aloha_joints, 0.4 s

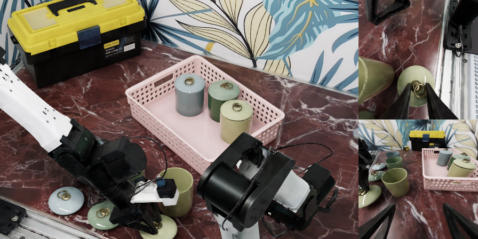R joints -18 77 23 -19 -70 -74, 230 -210 87, 37 87 -33, 92 -39 1, 89. L joints -77 94 47 -5 0 1, 89 -85 57, 14 -60 -79, -98 -21 0, 30. Camera -595 -475 1060, 67 32 -67, 42 -91 -1
[-1.352, 1.640, 0.827, -0.087, -0.008, 0.019, 0.34, -0.317, 1.339, 0.403, -0.335, -1.230, -1.294, 1.00]

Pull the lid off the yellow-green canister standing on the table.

[-1.352, 1.672, 0.791, -0.046, -0.008, 0.007, 0.13, -0.316, 1.354, 0.411, -0.363, -1.223, -1.296, 1.00]
